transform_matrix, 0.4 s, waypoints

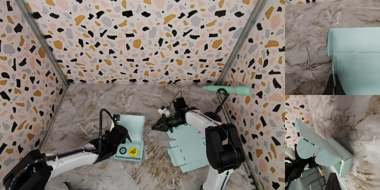R 325 -79 112, -8 87 -49, -5 -49 -87, 0. L 320 117 99, 80 0 -60, -4 -100 -5, 1. Camera -74 -29 859, 65 2 -76, 2 -100 -1
right matrix: 0.996 -0.054 -0.075 0.325 0.039 -0.495 0.868 -0.079 -0.085 -0.867 -0.491 0.112; gripper: 0.000
left matrix: 0.595 -0.039 0.803 0.320 -0.062 -0.998 -0.002 0.117 0.801 -0.049 -0.596 0.099; gripper: 0.001

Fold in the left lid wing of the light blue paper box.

right matrix: 0.996 -0.054 -0.076 0.325 0.039 -0.494 0.868 -0.079 -0.085 -0.868 -0.490 0.113
left matrix: 0.214 -0.004 0.977 0.303 0.033 -0.999 -0.012 0.117 0.976 0.035 -0.214 0.127; gripper: 0.000
